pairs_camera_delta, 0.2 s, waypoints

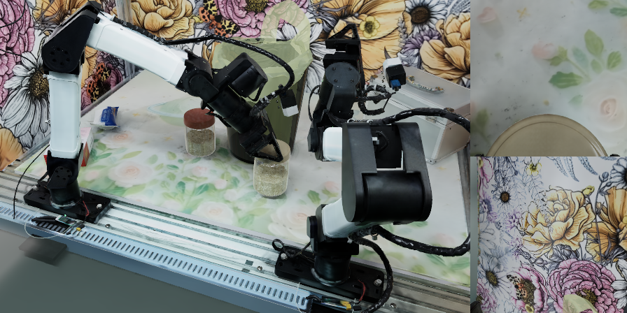R 243 -223 885, 38 -80 46, 31 58 75, 95. L 88 -21 974, 67 58 47, 9 56 -82, 79. Camera 668, 0 -82 -57

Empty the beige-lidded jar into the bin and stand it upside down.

R: position x=-29 y=+21 z=+2 rotation rx=-2.1 ry=-6.5 rz=-0.2 | L: position x=-28 y=-52 z=-35 rotation rx=+0.5 ry=+8.4 rz=-9.3 grip=-41
